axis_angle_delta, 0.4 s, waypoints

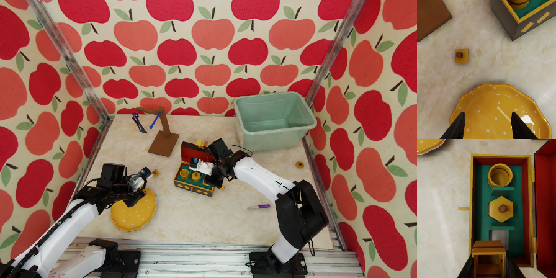R 290 -45 116, 15 46 -88, 96 -27 2, 33. L 243 228 110, 45 -26 -85, -70 -69 -16, 51. Camera -87 -64 885, 61 2 -79, 1 -100 -1

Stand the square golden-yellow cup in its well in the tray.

right position: 1.5 -0.2 0.7; rotation: 0.05 -0.98 -0.20 4.4; gripper: 0.0
left position: 2.3 4.5 -1.7; rotation: 0.69 0.52 -0.50 16.3; gripper: 5.2
